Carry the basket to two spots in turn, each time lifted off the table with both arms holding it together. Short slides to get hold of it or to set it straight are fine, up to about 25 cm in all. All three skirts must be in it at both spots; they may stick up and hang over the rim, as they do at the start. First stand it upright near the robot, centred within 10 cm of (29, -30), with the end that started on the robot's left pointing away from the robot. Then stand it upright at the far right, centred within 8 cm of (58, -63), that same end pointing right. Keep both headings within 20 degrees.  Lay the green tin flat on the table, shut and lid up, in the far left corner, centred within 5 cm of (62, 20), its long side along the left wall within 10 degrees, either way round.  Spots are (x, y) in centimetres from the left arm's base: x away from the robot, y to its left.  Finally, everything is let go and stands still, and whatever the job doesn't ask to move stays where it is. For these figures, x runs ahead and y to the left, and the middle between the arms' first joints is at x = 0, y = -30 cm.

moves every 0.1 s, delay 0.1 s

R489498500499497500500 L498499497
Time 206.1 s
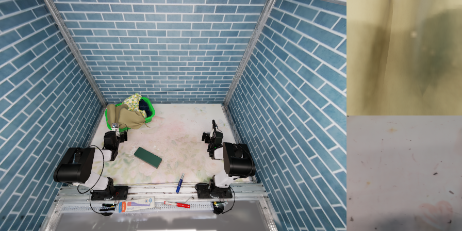C550 R574706380513547587599499486093 L403700381478542588597517516094

R477497501498494500500 L496498494499499499500
R464494500497490500500 L494497491
R458488500497489499500 L492496489499498499500
R460484500498490499500 L491497489498497498500
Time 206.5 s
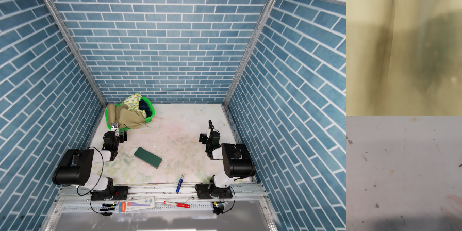C550 R564707379504552586600499496093 L402698379478542588597516517094

R460484497498490499500 L491499488497497498500
R462488493496490498500 L490500487497497498500
R461489490495490498500 L489501485497497497500
R473490493497494499500 L492503488497497497500
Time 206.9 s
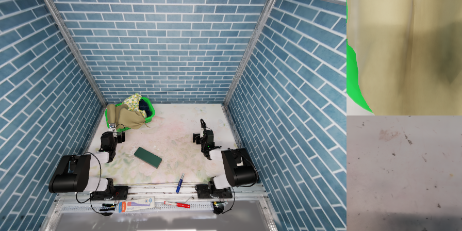C550 R550703377492554584599497511093 L399697376476543587597516519094

R473489491497494498500 L491502488497497497500
R472489487497493498500 L490501487497496496500
R464485484497490498500 L487499484496495496500
R474485489499493499500 L490500487497496496500
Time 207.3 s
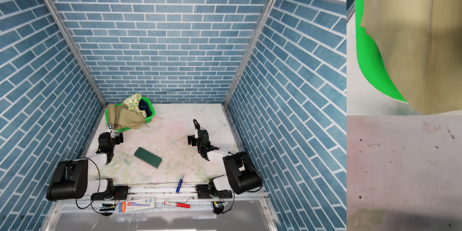C550 R538701372482558580597496524093 L396695373474545585596514523094

R476487487498494498500 L490501487496496496500
R475488483497493497500 L488502487495496495500
R468485478497490497500 L485499486495495495500
R477484484499493498500 L489497490497496496500
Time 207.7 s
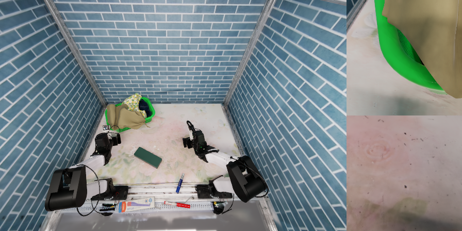C550 R529699367476561576594495534093 L393696369472549582596512526094

R478486484498493498500 L490495493497496496500
R475488481497492497500 L489493493497496495500
R467485477497489497500 L484490492497495495500
R476485484499493498500 L488490494499496496500
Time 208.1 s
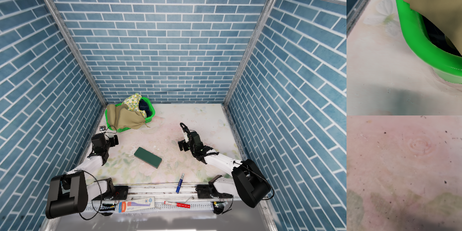C550 R520697360468564570589494546093 L389695367470553579595510529094

R475487489498493498500 L490493494498497496500
R471490491497492498500 L490495493497497496500
R461489491497489498500 L486492493498496496500
R470493493497492499500 L490490496499497497500
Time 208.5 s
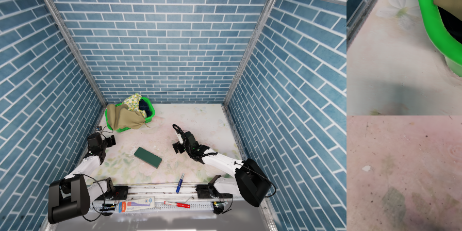C550 R510693356462566564583494556093 L385694364469557576594508533094

R470496491496491498500 L491491496499497497500
R467496489496490498500 L491491495499497497500
R457495487495487499500 L487491494499496496500
R467495490497490500500 L490491496500497497500
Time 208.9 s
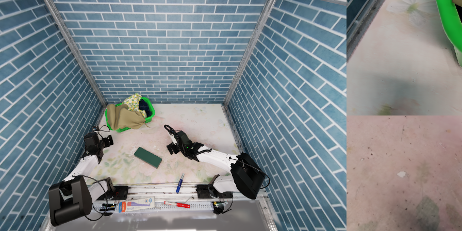C550 R498693353456570556575494566093 L382693362468560574593506536094

R468496487496490499500 L492491496500498497500
R465498484496489498500 L492491496500498497500
R457497481496486498500 L490489495500497497500
R467497485497489499500 L492489497
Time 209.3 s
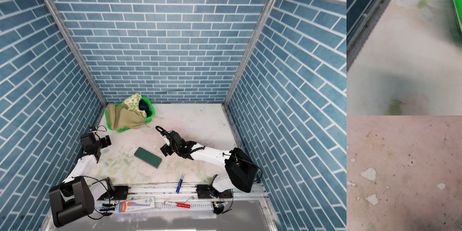C550 R488693349452573549568496573093 L380693360468562572592504538094

R470499483496490499500 L493490497501498499500
R469499481496489498500 L493491497500498498500
R464499478496488498500 L491490497
R473499483497491499500 L493489498
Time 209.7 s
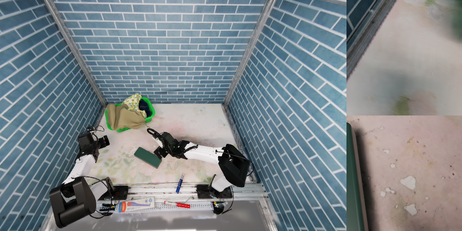C550 R478693344448575541560498580093 L378692359467563570592503540094

R479500485498492499500 L494491498501499499500
R483500486498493498500 L495492498
R481499486498493498500 L495490499501499500500
R482498487498493499500 L495489499
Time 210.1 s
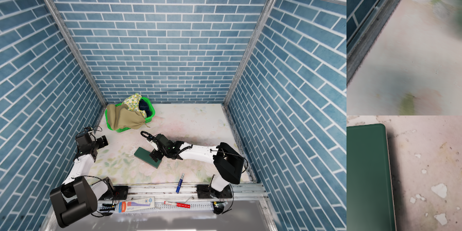C550 R473694340447577536555499584093 L376692358467564569591501542094

R486498490499494499500 L495489500501499500500
R489499491499495499500 L495490500
R489499491499496499500 L495490500
R489499491499496500500 L496491499
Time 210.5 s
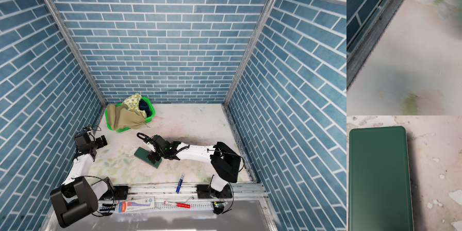C550 R470695338446578533551499586093 L376692358467565569591501542094

R489498491499496500500 L495491499
R489498492499496500500 L495490500501499501500
R490497494499497500500 L496490501
R493497496 L497490501
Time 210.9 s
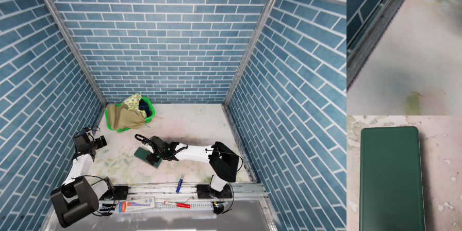C550 R467695336446578531549500587093 L375692357467565568590500543094

R495497496 L497491501
R496497497 L497491501
R496497497 L497491501
R495497497 L497492501
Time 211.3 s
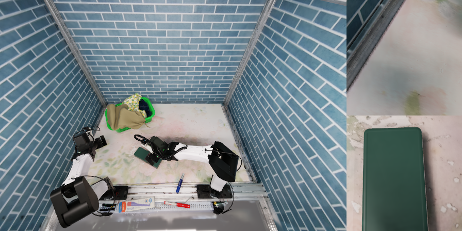C550 R467695336446578531549500587093 L375691357467565569590500543094

R496498497 L497494500
R498499498 L498498500
hold
hold
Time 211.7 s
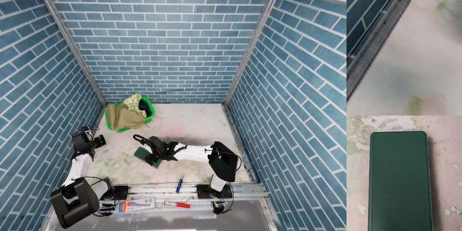C550 R466694335445578530548500588093 L374689357466564569590501543094

hold
hold
R495509502
R491518504
R487530506
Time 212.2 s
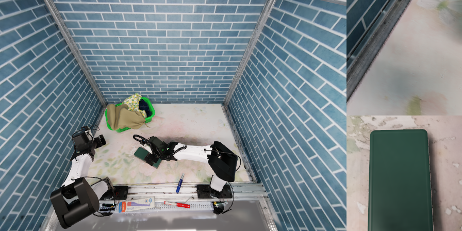C550 R465699335447580529548500588093 L374689357466564569590501543094

R485531506
R486527506502499503500
R489522504502499503500
R492519503502499503500
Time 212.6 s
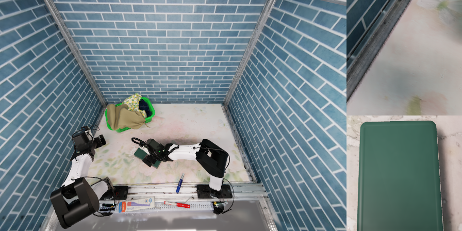C550 R462707337447580529548500588093 L374689357466564569590501543094

R494518502
R496516501
R498514500
R499513500
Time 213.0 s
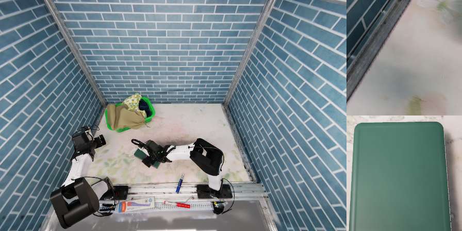C550 R460711338446579529547500588093 L374689357466564569590501543094

R500512499
R500514499
R501515498
R502513498
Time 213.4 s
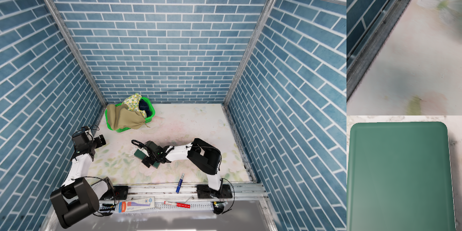C550 R459714338445578530547500588093 L374689357467564569590501543094

R503510498
R503506498
R503505498
R503506497
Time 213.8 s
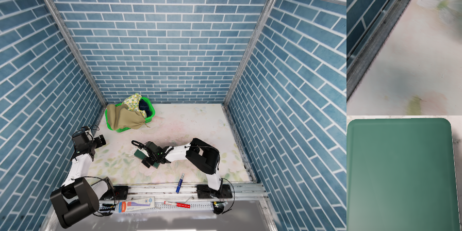C550 R459715338445578530547500588093 L374689357467564569590501543094

R503505498
R501503498
hold
hold
